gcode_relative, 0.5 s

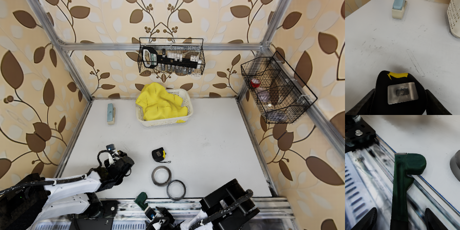R -28 35 23, 55 62 -56, 76 -65 2, 64. L 236 235 66, 79 26 -55, 34 -94 4, 64. Camera -125 -55 859, 63 0 -77, -1 -100 0

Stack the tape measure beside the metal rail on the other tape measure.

T1 G91 G1 X0.0 Y0.0 Z0.0 A0.0 B0.0 C0.0 S63.6
T2 G91 G1 X-41.1 Y-125.5 Z-7.3 A5.7 B-2.0 C-22.5 S24.0
